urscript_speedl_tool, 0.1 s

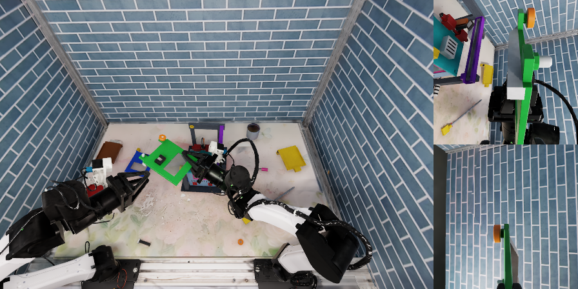R -106 537 392, -83 -29 48, -33 94 0, 6. L -211 510 292, 63 26 73, 35 -94 3, 32. Camera 875, -1 78 63, 100 2 0

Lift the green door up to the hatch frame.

speedl(in_tool([0.000, 0.000, 0.000, 0.00, 0.00, 0.00]), a=5) # right
rq_move(255) # right
speedl(in_tool([0.001, 0.012, 0.031, -0.06, 0.00, 0.00]), a=5) # left
rq_move(169) # left
